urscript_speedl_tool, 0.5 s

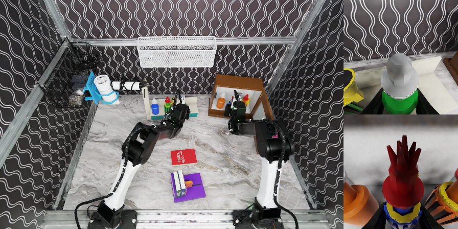R 352 801 707, 16 34 93, 99 1 -17, 44. L 53 797 701, 16 30 94, 99 0 -16, 44. Camera 888, -1 78 62, 100 1 0

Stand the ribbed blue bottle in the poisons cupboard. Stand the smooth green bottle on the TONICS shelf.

speedl(in_tool([-0.010, 0.000, 0.007, 0.00, 0.00, 0.00]), a=5) # right
rq_move(166) # right
speedl(in_tool([0.000, -0.001, 0.000, 0.00, 0.00, 0.00]), a=5) # left
rq_move(166) # left
